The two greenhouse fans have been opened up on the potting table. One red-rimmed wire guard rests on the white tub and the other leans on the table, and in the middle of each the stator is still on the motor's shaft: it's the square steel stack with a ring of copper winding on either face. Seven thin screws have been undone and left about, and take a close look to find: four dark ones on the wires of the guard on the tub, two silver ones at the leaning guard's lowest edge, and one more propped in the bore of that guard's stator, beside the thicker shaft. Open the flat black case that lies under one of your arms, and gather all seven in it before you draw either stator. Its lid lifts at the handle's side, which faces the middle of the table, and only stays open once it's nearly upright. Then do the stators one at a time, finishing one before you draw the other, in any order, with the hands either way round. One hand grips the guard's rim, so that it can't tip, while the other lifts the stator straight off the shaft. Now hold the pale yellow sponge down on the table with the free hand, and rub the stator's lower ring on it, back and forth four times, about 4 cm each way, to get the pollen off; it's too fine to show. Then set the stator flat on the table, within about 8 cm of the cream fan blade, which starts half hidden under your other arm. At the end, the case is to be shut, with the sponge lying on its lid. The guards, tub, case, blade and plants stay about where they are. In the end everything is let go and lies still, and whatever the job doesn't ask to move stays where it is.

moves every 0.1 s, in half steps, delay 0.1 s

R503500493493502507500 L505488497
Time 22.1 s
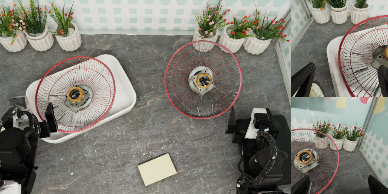C564 R580677326510506599598483491092 L419686329487531594599507512092

R503500485487504515500 L509474496500502500500
R505496475478508525500 L532466486502508500500
R508496468472512534500 L553458479506514499495
R511510465463516538500 L570468472506518499492
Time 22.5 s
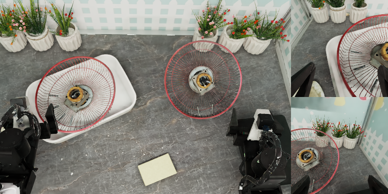C564 R580675323511511599599489490092 L422684328489531594599507509091

R511526463455516541500 L571488466502518500493
R508542460451518542500 L570502460500516498493
R508546456449518543500 L568504462500516498495
R509542453451522542500 L568498462504516497494
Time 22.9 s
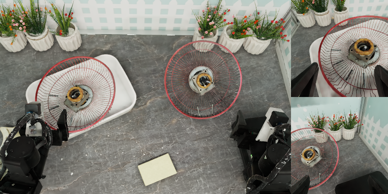C564 R582674318514528595598505483092 L435681323501529596600507497081

R509534451455522541500 L566494464504514497500
R510530449457526539500 L566494464505514497494
R510528449459528539500 L567490466505514497495
R510524449461530538500 L565492469505514495493
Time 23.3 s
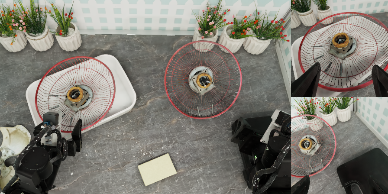C564 R582678313515550585594519472092 L447682317513529595599507485074

R512522449462532536500 L565488469507514495495
R512522449462534534500 L566486471507514495493
R510524449462536534500 L566484471509514494495
R510522447464538534500 L568484472509514492493
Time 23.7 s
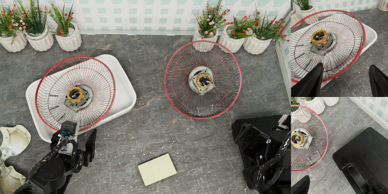C564 R584681306517567572585527455092 L460683311524529593596507473065

R510520447465538531500 L568488474509514492500
R510516447465540529500 L568492474507514493494
R508516447465540527500 L569490476507514493500
R508514447466542525500 L571484476508514490493
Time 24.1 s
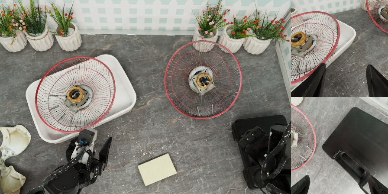C564 R585684300518581556571529436092 L472684305535528589592507462058

R508514447466544523500 L573480477508514490495
R508512445465544521500 L576474481510514488493
R508510447465546521500 L578468484511514486495
R508510445467546519500 L580466484511514486493
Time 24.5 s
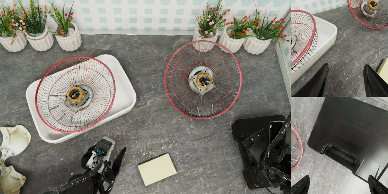C564 R586686294518591538554523419092 L484686300544529585588507452050

R507510444467546517500 L582468484509516486495
R507510444464546515500 L582468482509516486493
R507508444464546513500 L582470482507516486495
R506506448468542512500 L584474479507518486494
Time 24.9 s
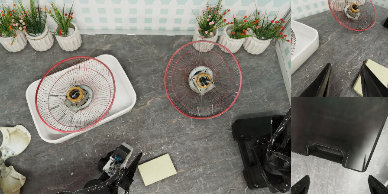C564 R587688288517597519534513407092 L496686296554526580582506443041

R502504451471536510500 L584474479507518486500
R501500463481526506500 L586476479506520487493
R499496474487516505500 L587478475506522487495
R500492482492510502500 L589478474506522487493
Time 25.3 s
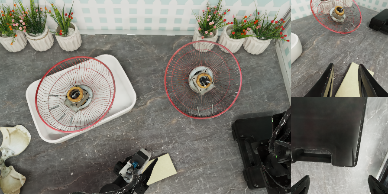C564 R588690283514599506519503402092 L508687292562524575576505436033

R501492485494506501500 L590482472506522489495
R502492487494504501500 L590482472506524489493
R502492487494504501500 L590482472506524489495
R500494490 L590482472506524489493
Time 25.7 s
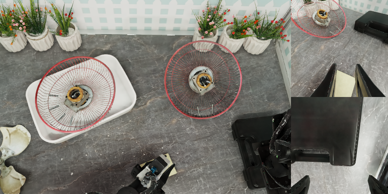C564 R588690283513599504517502401092 L521687288570522568569504428025

R500496492 L590484472504524489495
R501500494 L590486470504526491493
L590488470504526491495
L590492470504526491493
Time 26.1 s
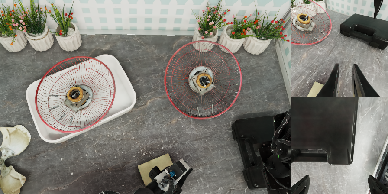C564 R588689281513599502515500401092 L534688285578520560561502420017

L592494470505526493495
L590494468505528493495
L586492469505526493500
L562496475505520495500
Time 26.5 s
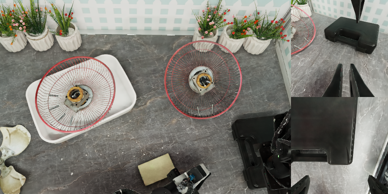C564 R588689281513599502515500401092 L548688281585517550551501414009

L555500477504518497500
L549502478504516497500
L549502480504516497500
L545502479502514500500
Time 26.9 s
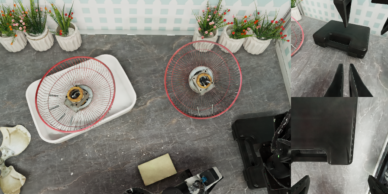C564 R588689281513599502515500401092 L556688279589515544544500410008

L531502484502512500500
L528502486502510500493
L526502487502510500493
L528504488502510500500
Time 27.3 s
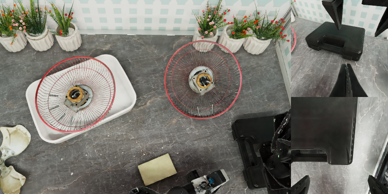C564 R588689281513599502515500401092 L560689277591514540540500408000

L528502486502510500500
L528502486504508499500
L524504487504508499500
L520504488502506500500
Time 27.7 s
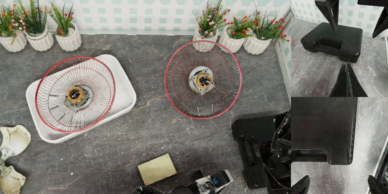C564 R588689281513599502515500401092 L563689277592514537538500407000

L515502491
L511498494
L511498494
L511498494
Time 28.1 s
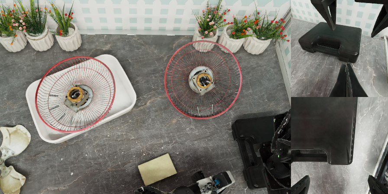C564 R588689281513599502515500401092 L563689276592514537537500407000

L509498494
L505500495
hold
hold
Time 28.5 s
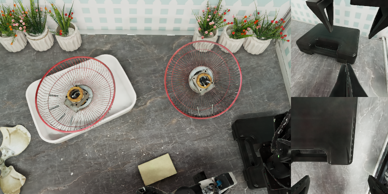C564 R588689281513599502515500401092 L565689276593513535536500407000

hold
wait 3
R500510500
R498520498
R498534498500502500500
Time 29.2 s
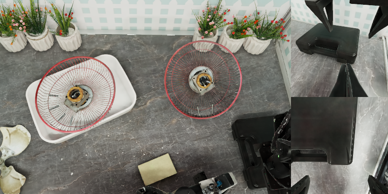C564 R588689281513599502515500401092 L565689275593513535535501406000

R497544496
R498546500
R499546504
R499544506
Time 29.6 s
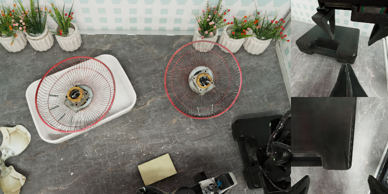C564 R588695280513599500515498401092 L565689275593513535535501406000

R499542506504504499500
R500540508506504499500
R500538508506504499500
R499534506
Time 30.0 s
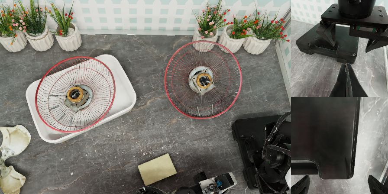C564 R588701279513599500514498401092 L565689275593513535535501406000

R499532506
R499522506
R499514506
R499508504
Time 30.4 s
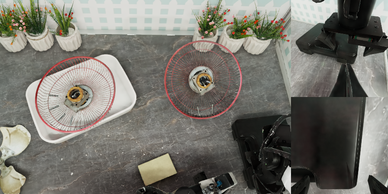C564 R588705280513599501514499401092 L565689275593513535535501406000

R498506502
R498506498
R498506498
R498506498500500500463
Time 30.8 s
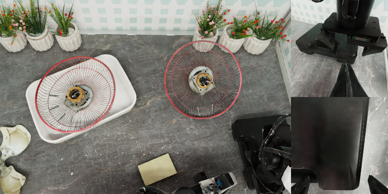C564 R588705281513599502513500401092 L565689275593513535535501406000

R498504498500500500463
R498502500500500500480
R498502498498500500492
R498502498498498500492
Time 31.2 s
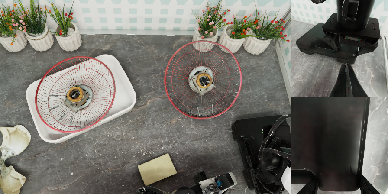C564 R588706281514599502513501401065 L565689275593513535535501406000

R498502498498500500492
R500488498498500511490
R500476498496498519490
R502454500495498536490
R504436501495498546490
R508428498494496554490
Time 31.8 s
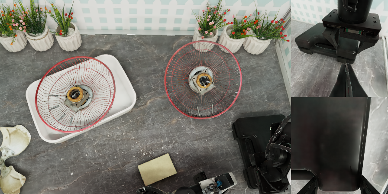C564 R589703281504600501512501401065 L565689275593513535535501406000

R507426496495492556490
R511426496495490556490 L515502503502502500500
R513428495495490558490 L530504508
R511436494496490552490 L549508513502504498500
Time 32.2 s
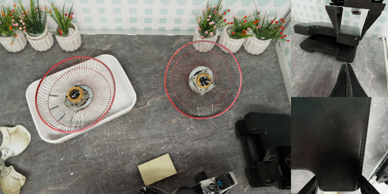C564 R593693283479598498509500400065 L566689276593512535535501406000

R506442491497490547490 L558516515502506498500
R496458489498492533490 L562522514502508498500
R487470486500492522490 L564524514502508500500
R483478485501494514490 L564522514502508500500
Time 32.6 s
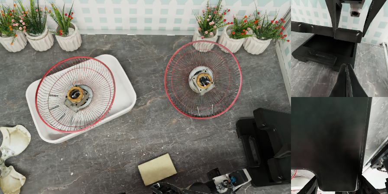C564 R597688283462592497510501401065 L576689278594508533533501406000

R483478487500496512490 L560520515502508500500
R486480489500496512490 L541518510500506500500
R486480489500498510490 L533522510
R488482492500498508490 L529522513500504502500
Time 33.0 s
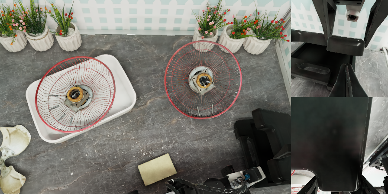C564 R596687282460591496512501401065 L586691279595505530530501405000

R493486495 L531518514
R498490498 L527518513
R502494502 L514520511499504504500
R503496505 L512518510
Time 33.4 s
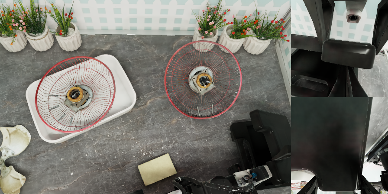C564 R595685281456590494513500401065 L591691280596504529529501404000

R505498505 L510518510
R505500505 L514516511500502502500
R505500505 L514518511
R505500505 L514518511
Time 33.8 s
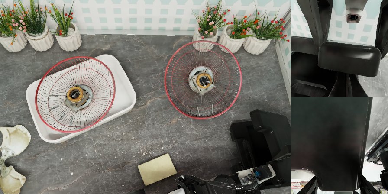C564 R594685281456589494513500401065 L594692281596504527527501404000

R505500505 L508516511
R503500505 L504514509
R503500505 L500512508
R503502505 L500512508
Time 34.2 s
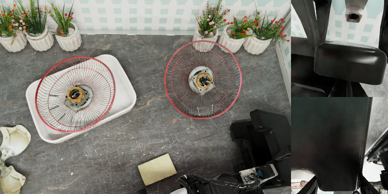C564 R595685281456590494513500401065 L595693281596504527527501404000

R503502504 L500510508
R503500504 L500510508
R503500504 L498510509
L497508505
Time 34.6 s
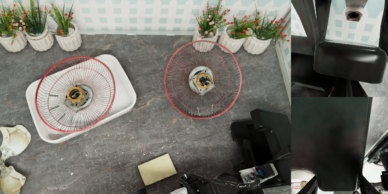C564 R595685281456590495513501401065 L595693282596505527527501404000

L498504502
hold
hold
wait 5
R500500500500500500529
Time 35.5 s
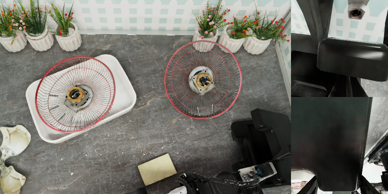C564 R595685282457590495513501401065 L595694283596505527527501404000

R500500500500500500529
R500500498498500502519
R495502493
R494504491495500505500
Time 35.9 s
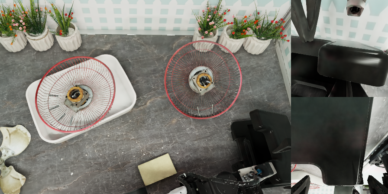C564 R596685283458591497513503401091 L595694283596505527527501404000

R494504491495500505500
R496488493496500501500
R498472492497500496500
R499448496499496486500
R502430500502494477500
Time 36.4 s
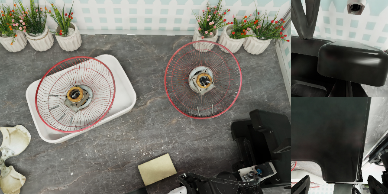C564 R596683283458591497513503401091 L595694283596505527527501404000

R495436505502484469500
R487452509501476465500
R484478511501470465500
R487492515503470463500
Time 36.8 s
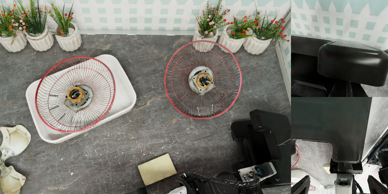C564 R594673285471596499523506403091 L595694283596505527527501404000

R494496522506468460500
R498496529510468459500
R500498533512468457500
R503498536514468456500
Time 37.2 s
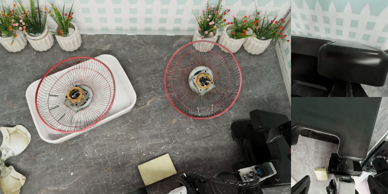C564 R590672288487599497542502409091 L595694283596505527527501404000

R503498536514466456500
R505498536514466456500
R505500536514466456500
R503500538516466456500
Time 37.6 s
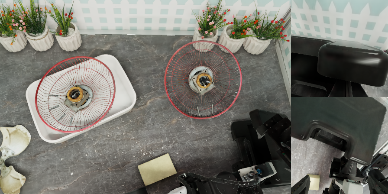C564 R587671292504600501558498419091 L595694283596505527527501404000

R504498540516464456500
R502496542518464456500
R502494542518464456500
R503492544518462456500
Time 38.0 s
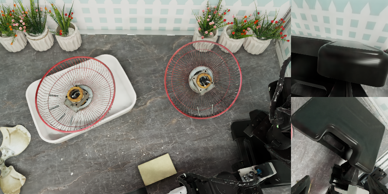C564 R584671296520598509572491431091 L595694283596506527527501404000

R503490546520462455500
R501488547520462455500
R499490547520464455500
R499488549517464454500
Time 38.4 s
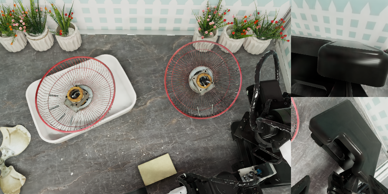C564 R582671301534592519582481446091 L595694283596506527527501404000

R501492549515464452500
R501492549513464453500
R505498546509466451500
R505502546504468450500
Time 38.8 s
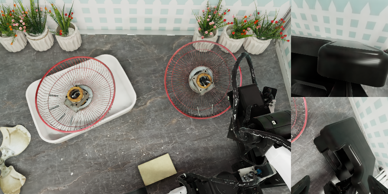C564 R580672305546584530586466462091 L595694283596506527527501404000

R509510543500470449500
R508516541496470448500
R511520535491472447494
R511520535491474447494
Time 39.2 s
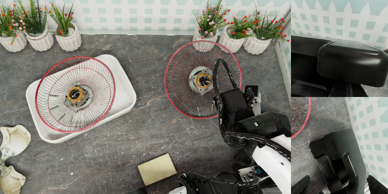C564 R580674309557575535582448478091 L595694283596506527527501404000

R512520532490476447494
R512518530490478449500
R509510525496484460500
R507506523497484464500
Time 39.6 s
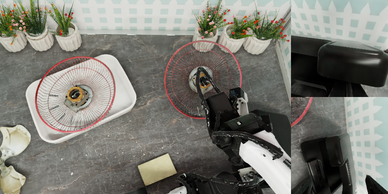C564 R582679311567565536571430494084 L595694283596506527527501404000

R506506521497486466500
R504508522497486464500
R503510518498488468500
R503508518498488470500
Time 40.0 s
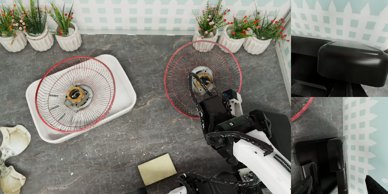C564 R582681313572558538562422502084 L595694283596506527527501404000

R503508518498488470500
R503506516499490474500
R500504512500492480500
R500498510503496485500
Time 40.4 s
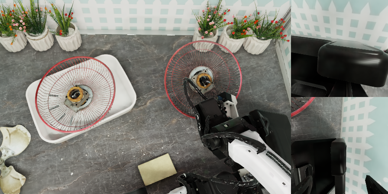C564 R583682314575553539554416509084 L595694283596506527527501404000

R500496510506498489500
R500498508506498489500
R500498508506498491500
R499500504504498491500
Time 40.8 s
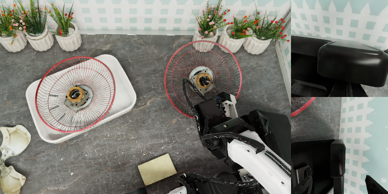C564 R583682315576551541552415509084 L595694283596506527527501404000

R501498504503500495500
hold
hold
hold
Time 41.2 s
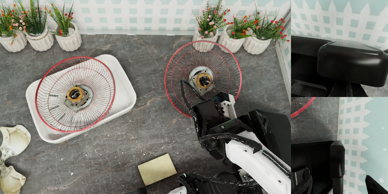C564 R583682316577548542549413508084 L595694283596506527527501404000

hold
hold
R505508505500500500495
R512514510500500500495
R522520516500498500491
